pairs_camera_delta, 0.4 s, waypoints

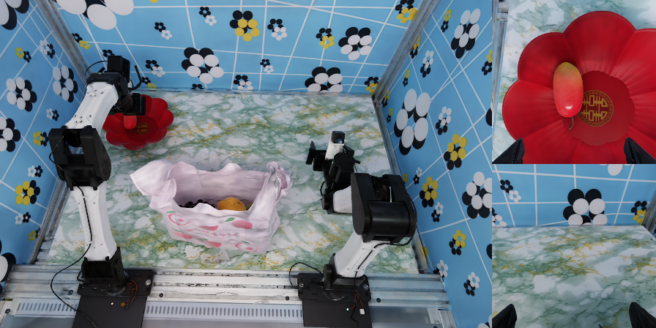R 266 -60 971, 4 -70 71, 100 5 -1, 92. L -408 -184 1020, -22 13 97, 97 -2 23, 82. Camera 900, 1 -52 -86

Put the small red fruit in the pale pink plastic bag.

R: position x=+0 y=+0 z=+0 | L: position x=-8 y=+3 z=+14 rotation rx=-0.6 ry=-1.2 rz=-1.0 grip=-1
